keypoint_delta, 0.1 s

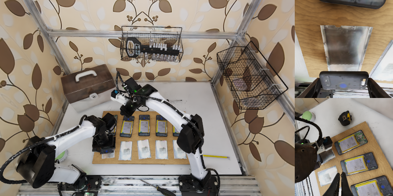R -129 685 428, -58 82 4, 39 23 89, 3. L -221 831 284, 2 99 -13, 99 -1 14, 72. Camera 894, 1 79 61, 100 -1 0

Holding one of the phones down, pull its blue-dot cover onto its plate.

R504487498494495499493495499 L508522487456503513537502528
